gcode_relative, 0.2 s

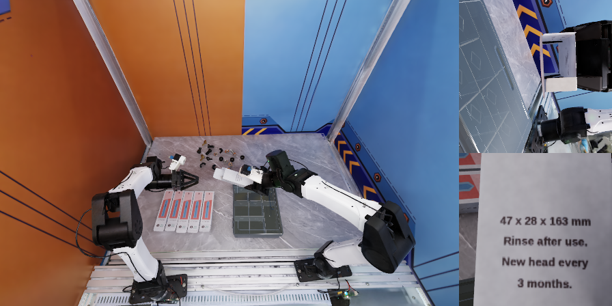R 307 -67 180, 42 64 -64, 91 -36 23, 48. L 328 150 205, 4 -99 -17, -34 -17 92, 47. Camera -123 35 847, 67 -4 -74, -10 -99 -3

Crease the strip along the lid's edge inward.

T1 G91 G1 X1.7 Y-0.5 Z3.1 A0.0 B-1.1 C3.9 S36.1
T2 G91 G1 X-0.4 Y-1.1 Z-0.1 A0.0 B0.2 C0.1 S47.0
